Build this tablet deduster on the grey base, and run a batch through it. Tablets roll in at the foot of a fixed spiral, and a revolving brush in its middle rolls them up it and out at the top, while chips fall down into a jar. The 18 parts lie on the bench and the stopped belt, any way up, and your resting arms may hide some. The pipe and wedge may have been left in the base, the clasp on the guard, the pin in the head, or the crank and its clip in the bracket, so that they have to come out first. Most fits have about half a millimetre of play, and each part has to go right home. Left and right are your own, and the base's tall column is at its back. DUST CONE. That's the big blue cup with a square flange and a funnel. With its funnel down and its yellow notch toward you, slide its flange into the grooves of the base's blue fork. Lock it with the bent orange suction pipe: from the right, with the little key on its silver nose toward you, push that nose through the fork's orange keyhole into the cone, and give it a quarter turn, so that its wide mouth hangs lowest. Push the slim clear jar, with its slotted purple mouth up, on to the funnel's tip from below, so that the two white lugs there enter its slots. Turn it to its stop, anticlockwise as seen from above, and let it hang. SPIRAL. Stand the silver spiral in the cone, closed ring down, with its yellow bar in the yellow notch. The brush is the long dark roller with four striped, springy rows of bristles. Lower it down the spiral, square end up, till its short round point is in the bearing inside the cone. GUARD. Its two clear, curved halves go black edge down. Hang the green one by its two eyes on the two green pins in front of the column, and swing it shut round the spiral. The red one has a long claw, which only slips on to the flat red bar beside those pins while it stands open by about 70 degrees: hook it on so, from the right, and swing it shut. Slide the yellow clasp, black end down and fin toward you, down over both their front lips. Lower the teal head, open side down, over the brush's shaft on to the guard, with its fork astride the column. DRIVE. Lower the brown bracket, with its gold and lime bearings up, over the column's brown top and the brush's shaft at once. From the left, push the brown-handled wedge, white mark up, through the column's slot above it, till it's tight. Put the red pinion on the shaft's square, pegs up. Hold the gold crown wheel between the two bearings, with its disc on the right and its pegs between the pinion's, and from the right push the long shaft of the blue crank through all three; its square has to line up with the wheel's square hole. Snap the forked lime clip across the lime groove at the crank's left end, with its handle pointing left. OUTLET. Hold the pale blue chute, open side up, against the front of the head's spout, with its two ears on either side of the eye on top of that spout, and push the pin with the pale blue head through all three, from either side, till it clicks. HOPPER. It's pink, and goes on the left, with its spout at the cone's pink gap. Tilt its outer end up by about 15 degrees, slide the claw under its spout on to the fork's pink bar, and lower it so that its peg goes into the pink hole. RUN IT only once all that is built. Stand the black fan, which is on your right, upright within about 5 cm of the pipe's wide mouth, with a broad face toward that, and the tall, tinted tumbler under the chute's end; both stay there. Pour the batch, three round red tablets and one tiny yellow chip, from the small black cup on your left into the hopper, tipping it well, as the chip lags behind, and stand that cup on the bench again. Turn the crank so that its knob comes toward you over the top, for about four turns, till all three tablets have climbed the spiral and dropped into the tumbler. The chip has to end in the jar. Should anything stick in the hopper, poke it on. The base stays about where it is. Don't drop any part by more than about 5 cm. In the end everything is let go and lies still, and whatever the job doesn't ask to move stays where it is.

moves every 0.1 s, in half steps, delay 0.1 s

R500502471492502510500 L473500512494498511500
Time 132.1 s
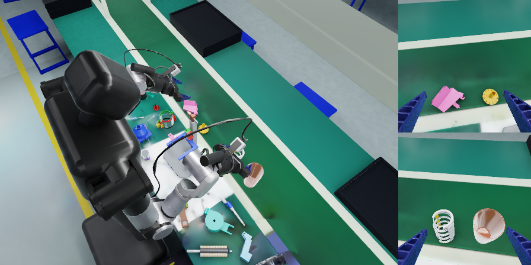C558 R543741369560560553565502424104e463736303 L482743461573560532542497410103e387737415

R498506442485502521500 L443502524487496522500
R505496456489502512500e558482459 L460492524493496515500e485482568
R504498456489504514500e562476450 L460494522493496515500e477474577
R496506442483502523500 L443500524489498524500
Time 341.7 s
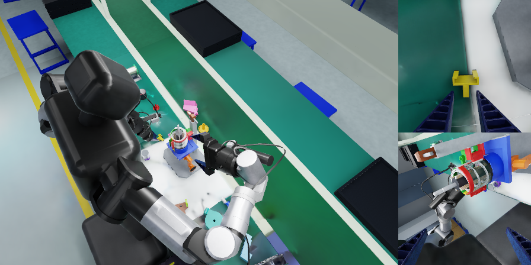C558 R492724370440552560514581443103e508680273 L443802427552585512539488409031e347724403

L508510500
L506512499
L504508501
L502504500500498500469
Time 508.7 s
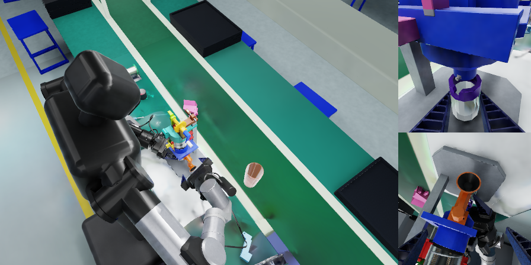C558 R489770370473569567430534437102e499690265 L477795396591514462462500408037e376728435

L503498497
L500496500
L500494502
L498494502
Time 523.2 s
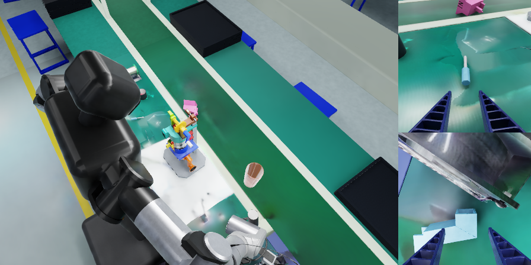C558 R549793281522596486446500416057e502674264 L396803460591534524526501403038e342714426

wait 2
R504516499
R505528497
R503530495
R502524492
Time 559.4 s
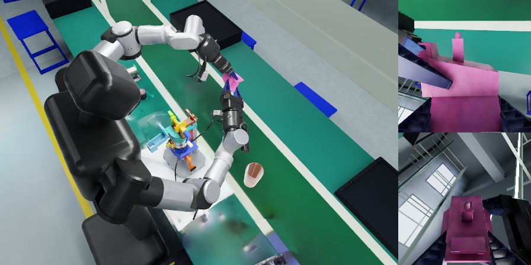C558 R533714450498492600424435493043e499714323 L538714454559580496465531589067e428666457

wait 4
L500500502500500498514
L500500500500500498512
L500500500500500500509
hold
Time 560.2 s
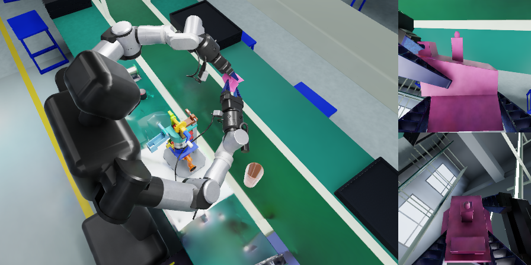C558 R533715450498492600424436493043e498714323 L538714455560580496465530589077e428666457

hold
hold
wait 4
L484478500
L465454503
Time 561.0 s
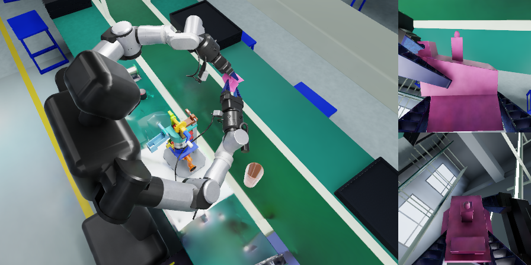C558 R533715450498492600424436493043e498714323 L535711455559580496465531589077e426664459

L458438505
L459438501
L458440503
L457448501495504493489
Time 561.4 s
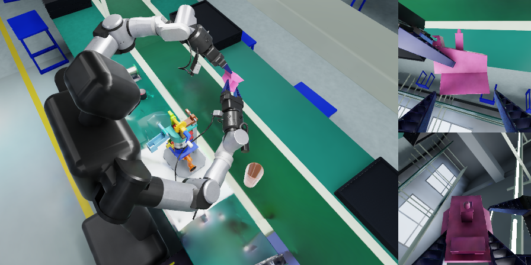C558 R533715450498492600424436493043e498714323 L527701455559580496465531589077e418661462

L454460494490506488489
L457492489486510481493
L465512482483516476500
L465528484481516475500
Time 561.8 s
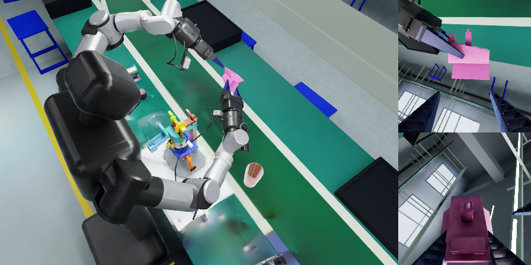C558 R533715450498492600424436493043e498714323 L519697452571568480481545587067e403664467

L467522484479516475500
L465524484479516475500
L466522486479514475500
R498492471500490502490 L470522489482512478500
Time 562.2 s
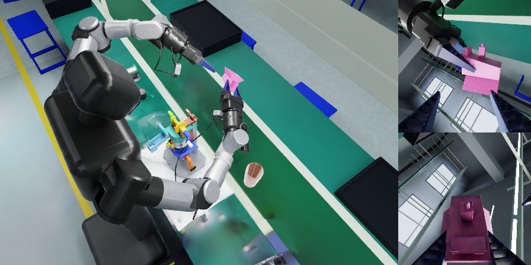C558 R533714449496492600424435491043e500713321 L512701448578549462502559580067e391674469

R498484442499480504490 L473520492484510480500e463570492
R505486440498482502490 L479516491485508484500e475564491
R482488449498478502490 L476516489481510482500
R464484449500472502490 L472516488481514475500
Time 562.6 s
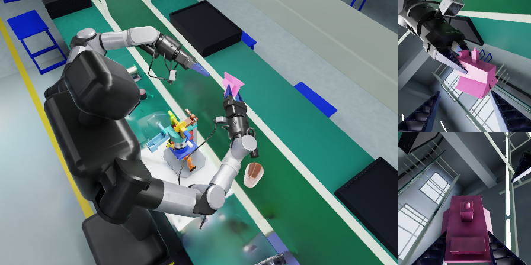C558 R530712437480492598428433480043e504710315 L507703444580532449519567572067e385689466

R455484453500468502490 L466526488479514475500
R449486460497468503490 L467522491477514474500
R449488462497468503490 L467522491477514474500
R449488462498468502490 L469522491479514475500
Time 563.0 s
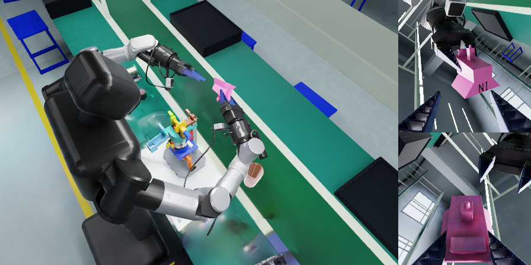C558 R519709428458492590436431464043e507706313 L500707440577508436541570558067e384704459

R454488465498472502490 L471522492480512477500
R463490471498476502490 L477518493483510482500
R470492477498480502490 L482514496487508487500
R487496487500490502490 L492508500492504492500
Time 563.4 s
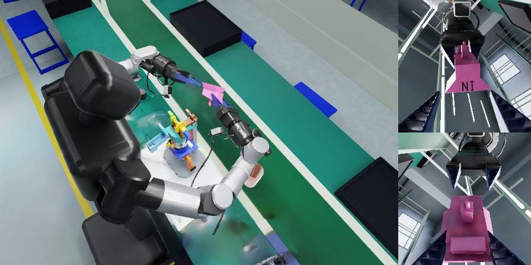C558 R511707423444493582444430456043e508703314 L496711438572491431554570547067e387713454

R497498495 L508502493e513518487
L513498487
L512496484498500498500
L511498488
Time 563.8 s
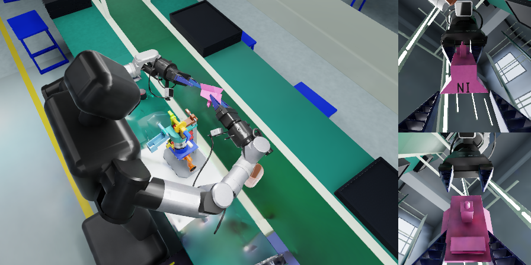C558 R511707423443493582444430455043e509703314 L497710436572489431555570546067e389715452

L510500490500502498500
L508500490
L508502492
L506502491498500500500e509512488
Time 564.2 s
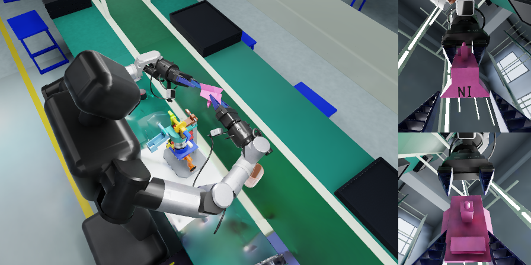C558 R511707423443493582444430455043e509703314 L499710434571489430556570546067e390716451

L506502489e511514486
L503500497
hold
hold
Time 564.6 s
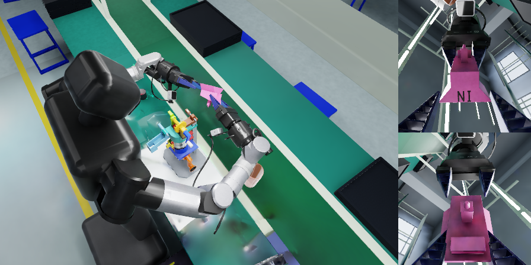C558 R511707423443493582444430455043e509703314 L500710433571488430556570545067e392718449

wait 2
L513498487
L522498476
L522496472
L519498480
L516496483
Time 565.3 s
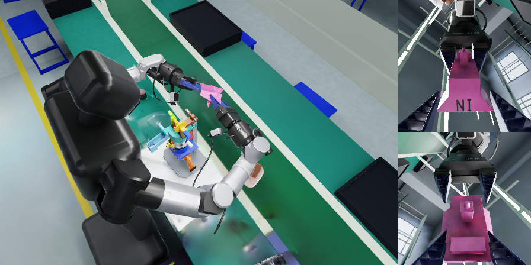C558 R511707423443493582444430455043e509703314 L504710429571488431556570545067e393719448

L514498485
L511498486
L509500488
L508498490
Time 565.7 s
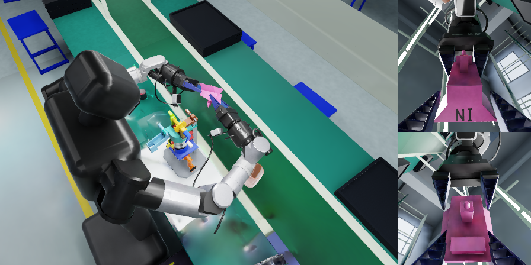C558 R511707423443493582444430455043e509703314 L506709426571488431556570545067e395719448

L508498490
L508498490e510508490
L506500493500502502461e508508490
L502496498500500500461
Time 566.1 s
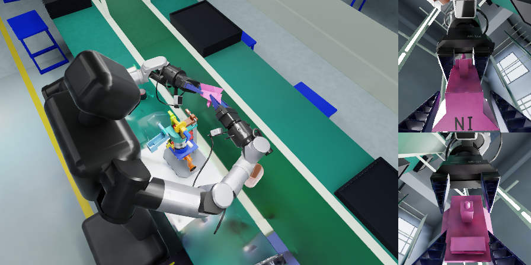C558 R511707423443492582444430455043e509703314 L508709424570489430556570544048e396720447

L502498502500500500474
L500500500500500500486
L500500500500500500486
L500500500500500500486
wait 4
R500500500500500500514
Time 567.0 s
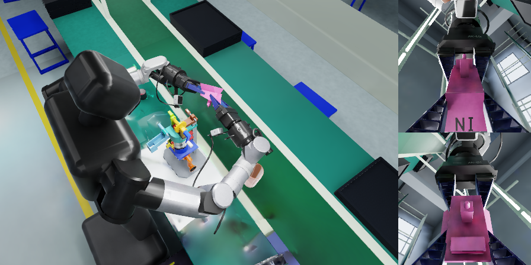C558 R511707423443492582444430455044e509703314 L508709424571489430556570545042e397720446

R500500500500500500512
R500500500500500500509
hold
hold
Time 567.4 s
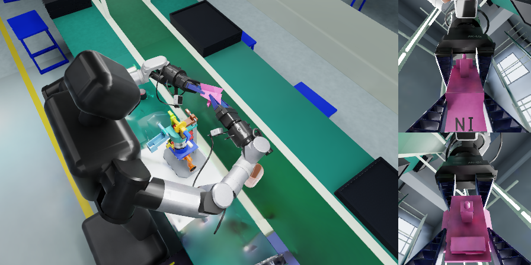C558 R511707423443492582444430455053e509702314 L508709424571489430556570545042e397720446

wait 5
R517496487
R533492472
R551486462500502500530
R555484457500500500530
R542486468500500500518
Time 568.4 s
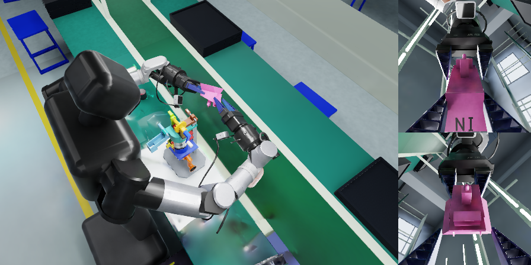C558 R519705415443493582445430455081e510700313 L508709424571489430556570545042e397720446

R533500470502504490500 L507472514485496503490
R530512464504508482500 L514446528470492506490
R522510474501506488500 L512460521479494502490
R507520477502506482500 L510460519479496502490
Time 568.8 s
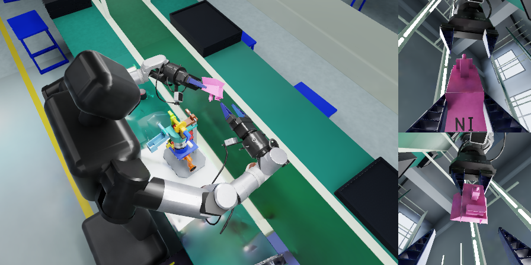C558 R526706409446496584438435457083e511698310 L509703428573481434552577537042e397720446

R502532472507510469500 L516444528470494506490
R503526476504506480500 L512456519481494502490
R498524479504506480500 L511458517481496502490
R502532474506510471500 L514446528470494506490
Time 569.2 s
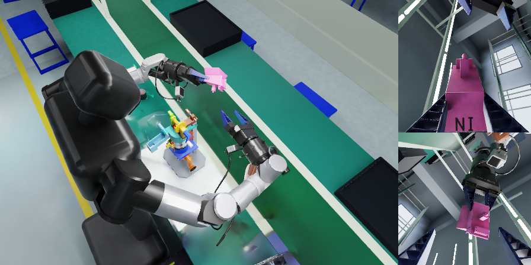C558 R526711405451502587425449458083e510700303 L512694432576473441548584524042e397720446

R501524478502506480500 L510458521481494502490
R501522478502506480500 L508458518481494502490
R504530470507510469500 L514444528470494506490
R501526476502506480500 L508458518479496504490
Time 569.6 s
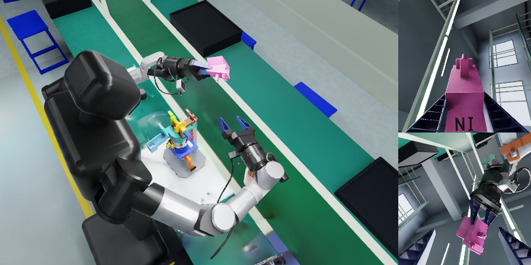C558 R528718399458508590414466462083e508701295 L515684437580465451544589509042e397720447

R499522477502504480500 L508458518481496502490
R501528467504506470500 L514446528470494506490
R502524474502506480500 L510458519481496502490
R500520473500504480500 L509458514481496502490
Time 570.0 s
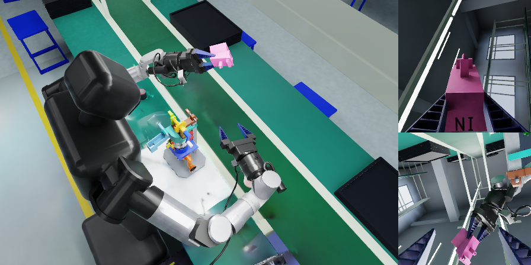C558 R528723393463513592408482466083e505703287 L517675443583460461541591494042e397719448

R499526465501502469500 L515446526470492506490
R500520473500502480500 L509456514483496502490
R498518471498502479500 L510458512483496502490
R499524459499502469500 L515448526470494506490
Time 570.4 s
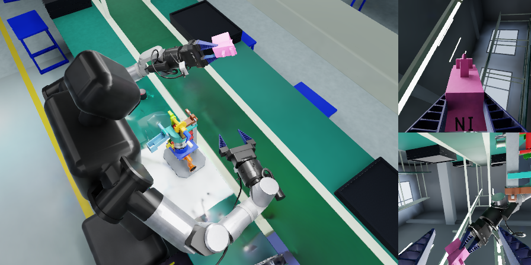C558 R528728387468520593405500467083e503702281 L520665448586457473538590479042e397716451

R500518471498500481500 L508458512481496502490
R496518471496498481500 L507462514481496504490
R497522456495498468500 L512454527470494508490
R496528442492498463500 L512444527466494505490
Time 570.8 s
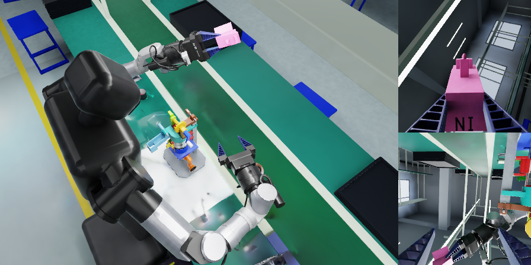C558 R528732378472529592407517467083e500699273 L522656453589456485536585463042e397711455

R494526441491496465500 L511454525466496505490e509466523
R494524441489494465500 L509464526466496505490
R492522441487494464500 L506468528467494503490
R493522439487494464500 L504476528467494503490
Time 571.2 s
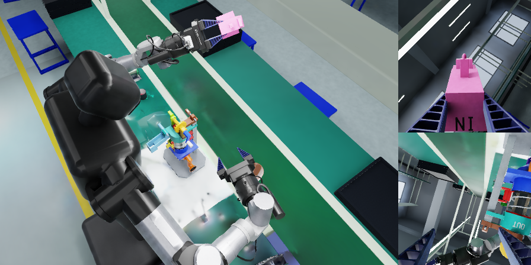C558 R528737367478541588415535462083e497694265 L524650459590457499535576445042e398705459

R493524439489492465500 L502480527466496505490e502464521
R493524439489492465500 L500490529464496504490e498466520
R493522439487494464500 L498494528467496503490
R493522439487494466500 L498506528467496503490
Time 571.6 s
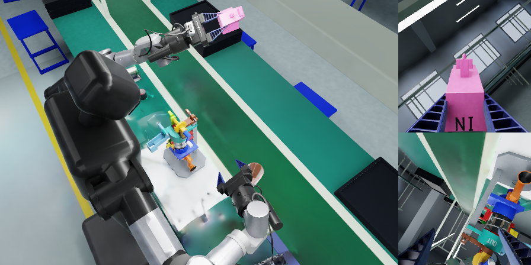C558 R527742355486553584428553454083e491686256 L524649466591462513535559427042e399701461

R495522439487492466500 L494508529467496503490
R499522438487492466500 L491514531463496502490
R503520439487492466500 L491516533463496500490
R507520438484490468500 L491518533463496500490
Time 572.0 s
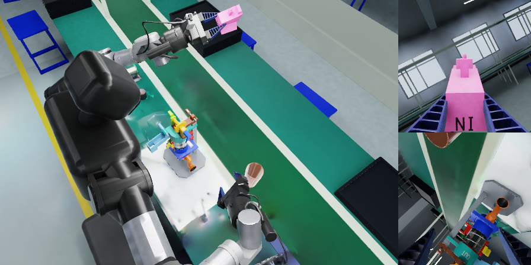C558 R527747340497564576448565444083e485677249 L523653473592470526537536414042e399701461

R509518439484488468500 L491518533465496503490
R515516440484488468500 L491518533465498503490
R518516438484488470500 L489516532465498501490
R523514440484486470500 L489516532465496501490
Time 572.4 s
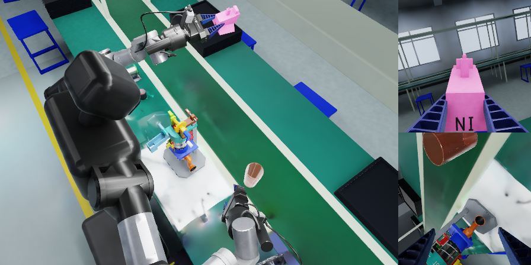C558 R531750328507572569470567432083e480672246 L521657480592480535538513408042e399701461

R525514440482486471500 L489520530463496502490
R529512443483488474500 L491518523467496503490
R527510453484488478500 L493512515473496500490
R523508460487490483500 L494508511478498499490
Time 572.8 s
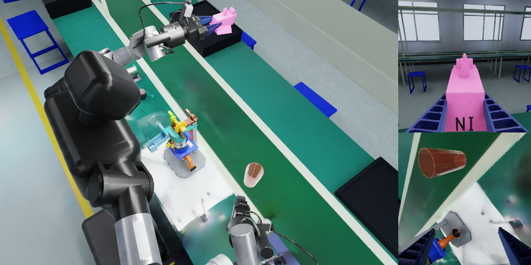C558 R536752318514578562487563423083e478671245 L520662484591489540540494409042e399701461

R511504478494494490500 L497504505488498499490
R510502484495496493500 L495500505492498500490
R511504480493496492500 L496504501490500500490
R513504480493496492500 L495502503490498500490
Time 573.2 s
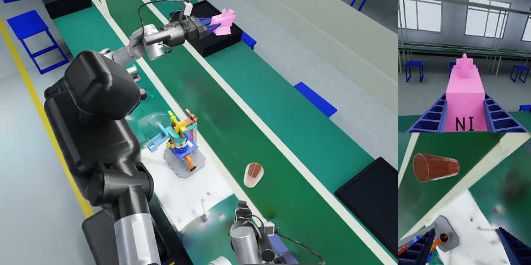C558 R539753313517580558494559420083e477670245 L519664485591494542541485410042e400701461

R510504484493496492500 L497504503492498500490
R509502486495496493500 L500500502492500500490
R506500489497496495500 L498500502494500501490
R506502489497498495500 L497498503494498499490
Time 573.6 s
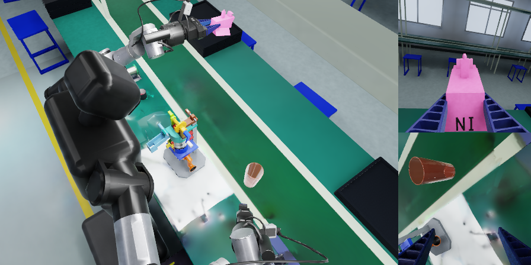C558 R540754311518581556498557418083e477670244 L518665485591497542541481411042e400701461

R506502491497498495500 L497500503
R506502491497496495500 L498500502494500499490
R504502493
R503500497
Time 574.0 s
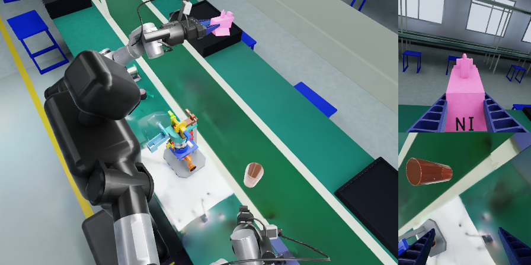C558 R541754309520581555502556417083e476670244 L518665485590498543541478412042e400701461

hold
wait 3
R518504473490494488500 L495514503485498503490
R534508448482486478500 L491526502469496503490
R522506464489492485500 L494514499479498502490
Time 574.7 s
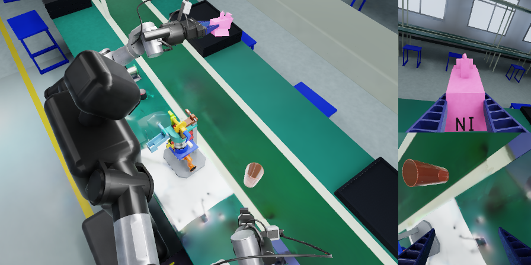C558 R545755304524583551511549414083e476670244 L517668486589505544544468416042e400701461

R522508464487492485500 L493516492479498502490
R532510448482486478500 L492528490469496503490
R522506464489492485500 L496516491479498502490
R521510462488494487500 L494514490481500502490
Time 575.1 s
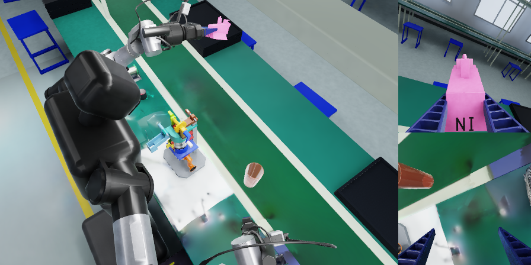C558 R550756295531584544524538411083e475670244 L515673485588515545546455424042e402702460

R528516449481490482500 L491526486472498504490
R522514456485494486500 L495520487479498502490
R516518454484494490500 L495518485481500502490
R521524441480492487500 L491526484474498505490
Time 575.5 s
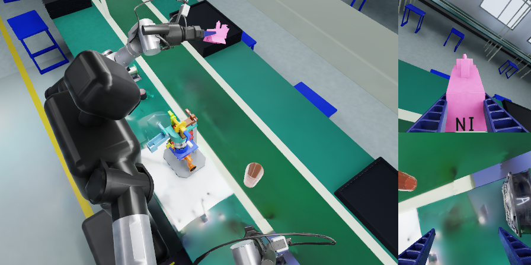C558 R555759285538586535532523408083e474670243 L513678482587525543549444433042e404702459

R520522445482494488500e496512499 L493522484477498503490
R520524447482496490500 L496520483477498501490
R523528444478494489500 L494524482475498503490
R521528441478494489500 L494524482477498503490
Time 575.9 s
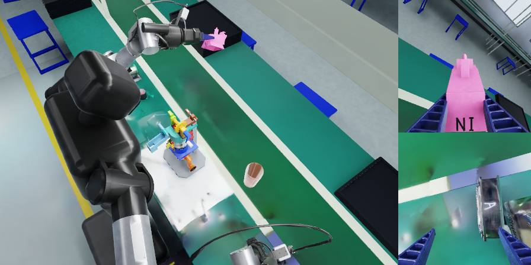C558 R560765273544587524538506408083e475673244 L512684479585534539552434445042e405703458

R524540466485496493500 L492524482473498502490
R532556486493498496500 L490530479469498503490
R523542497 L492522488479498504490
R509518498 L493526486476498505490
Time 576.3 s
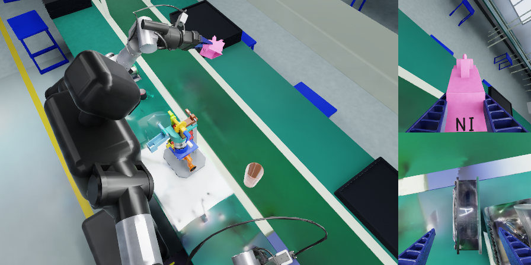C558 R565773270546586520539501408083e478675246 L510689476584543534554426459042e406705457

R502504500 L490534479466498505490
L489538477462496504490
L486540479464496504490
L486542479464496506490
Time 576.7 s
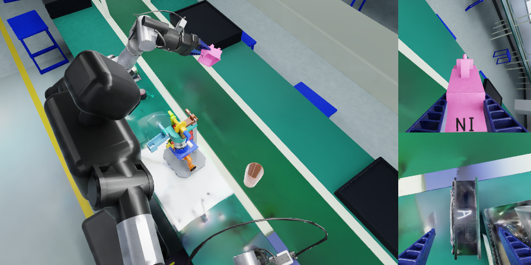C558 R565773270546586520539501408083e479677246 L508695472582552524557421478042e407706456

L488540481462496506490
L488540479462496506490e488506499
L488540479462496506490e483506502
L486542481464496506490
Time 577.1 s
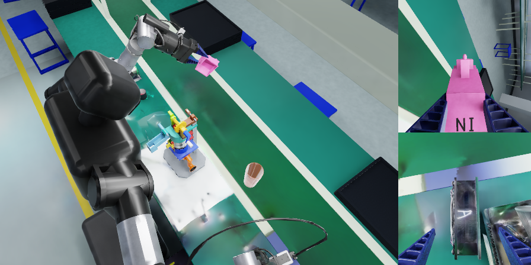C558 R565773270546586520539501408083e479677246 L505703467579560511561420502042e406708454

L486542479464496506490
L487542477464496506490
L487540477462496504490e480510498
L481540475462496506490e471510500
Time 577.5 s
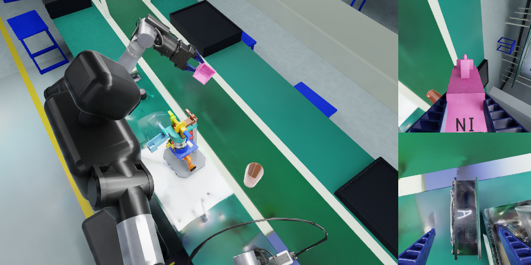C558 R565773270546586520539501408083e479677246 L502712461576564494563427527042e404712453

L476544476463498508490
L471544471463498508490
L466546468463498510490
L459544462465500511490e458514495
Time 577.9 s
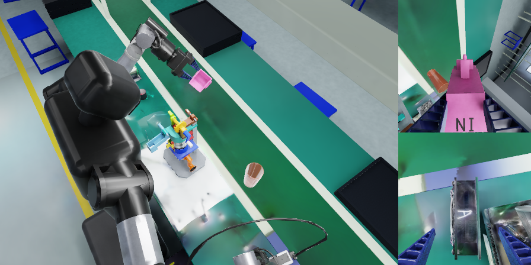C558 R565773270546586520539501408083e479677246 L496721455572565478567441545042e398715451

L455544462465500511490e452512496
L470532479480500508490
L470528477482502506490
L459530464474502507490
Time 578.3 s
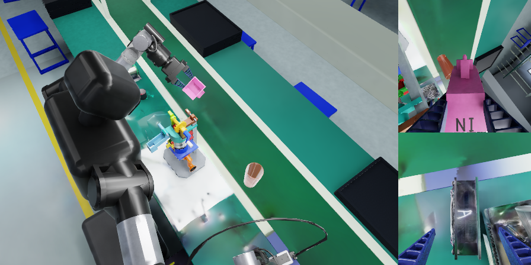C558 R565773270546586520539501408083e479677246 L490726450569565468570452553042e392717450

L462532469476502509490e458506495
L462528469480502508490e455500498
L454536465477502509490
L455536463477504509490
